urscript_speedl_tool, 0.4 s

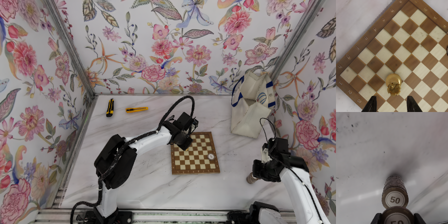R 404 782 295, 8 97 24, 96 -1 -28, 38. L 88 792 457, 34 89 31, 70 -2 -71, 36. Camera 888, 0 77 64, 100 0 0

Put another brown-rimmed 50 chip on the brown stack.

speedl(in_tool([0.001, 0.001, 0.000, -0.01, 0.00, 0.00]), a=5) # right
rq_move(184) # right
speedl(in_tool([-0.001, 0.001, 0.002, 0.00, 0.00, 0.00]), a=5) # left
rq_move(158) # left
